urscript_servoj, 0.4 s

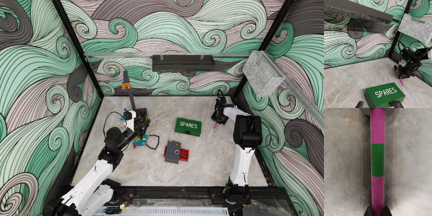R joints -2 126 91 -39 10 33, 473 -357 14, 27 -19 -94, -60 -80 -1, 11. L joints -18 52 27 26 24 -17, 293 135 287, 74 -67 3, -65 -71 27, 33. Camera -123 49 879, 64 1 -77, 0 -100 0
servoj([-0.0433, 2.2018, 1.5823, -0.6816, 0.1788, 0.5693]) # right
rq_move(224) # right
servoj([-0.3122, 0.9053, 0.4759, 0.4572, 0.4130, -0.2890]) # left
rq_move(164) # left

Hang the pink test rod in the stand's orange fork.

servoj([-0.0398, 2.1542, 1.6860, -0.8450, 0.1784, 0.5692]) # right
rq_move(254) # right
rq_move(162) # left
